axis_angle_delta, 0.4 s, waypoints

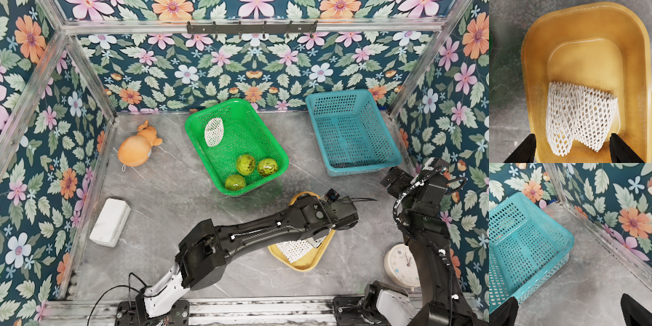R 321 -427 195, 78 -34 -52, -52 -81 -25, 94. L 215 -128 132, 36 -8 -93, -65 -74 -19, 67. Camera -87 50 965, 53 -1 -85, -2 -100 0

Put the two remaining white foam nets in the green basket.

right position: 0.0 0.0 0.0
left position: 0.3 0.7 -0.9; rotation: 0.91 -0.14 0.40 2.4; gripper: 6.7
